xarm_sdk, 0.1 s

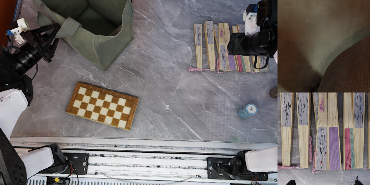R 385 -295 153, 42 0 -91, 0 -100 0, 64. L 377 282 242, 79 -61 -1, 2 0 100, 18. Camera -2 22 817, 31 2 -95, 3 -100 -1
right.set_servo_cartesian([385.1, -295.1, 153.1, -179.9, -24.9, 0.2])
right.set_gripper_position(580)
left.set_servo_cartesian([377.1, 282.0, 242.2, 90.6, 0.7, 52.4])
left.set_gripper_position(164)

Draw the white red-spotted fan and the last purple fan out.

right.set_servo_cartesian([385.1, -295.1, 153.1, -180.0, -24.9, 0.2])
right.set_gripper_position(578)
left.set_servo_cartesian([376.3, 282.9, 238.0, 90.8, 1.3, 52.3])
left.set_gripper_position(0)
